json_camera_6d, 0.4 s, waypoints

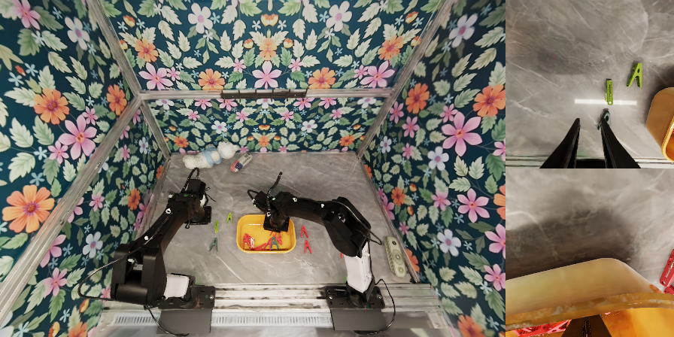R 105 273 907, 8 61 79, 97 14 -20, 0. L -211 220 860, 1 47 88, 100 -3 1, 27. Camera 904, -1 -63 -77
{"right": {"position": [0.105, 0.273, 0.907], "rotation": [0.234, -0.783, 0.576, 0.969, 0.142, -0.201], "gripper": 0.000}, "left": {"position": [-0.211, 0.220, 0.860], "rotation": [-0.035, -0.880, 0.473, 0.999, -0.035, 0.008], "gripper": 0.027}}

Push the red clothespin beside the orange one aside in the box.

{"right": {"position": [0.080, 0.281, 0.910], "rotation": [0.238, -0.773, 0.589, 0.971, 0.167, -0.173], "gripper": 0.000}, "left": {"position": [-0.211, 0.220, 0.860], "rotation": [-0.034, -0.880, 0.473, 0.999, -0.034, 0.009], "gripper": 0.027}}
